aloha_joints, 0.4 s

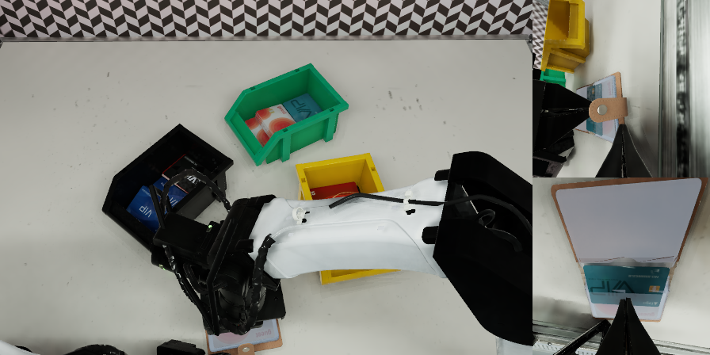R joints 69 111 74 -48 2 60, 134 34 21, 6 6 -100, 17 -98 -5, 0. L joints -98 76 14 5 -41 13, 79 59 14, 59 -49 -64, -76 -6 -65, 0. Camera -122 -3 715, 58 0 -81, 0 -100 0
[-1.716, 1.325, 0.242, 0.087, -0.716, 0.230, 0.00, 1.200, 1.932, 1.290, -0.838, 0.034, 1.044, 0.00]

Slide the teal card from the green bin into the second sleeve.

[-1.714, 1.335, 0.244, 0.065, -0.707, 0.220, 0.00, 1.229, 1.961, 1.266, -0.923, -0.103, 1.062, 0.00]
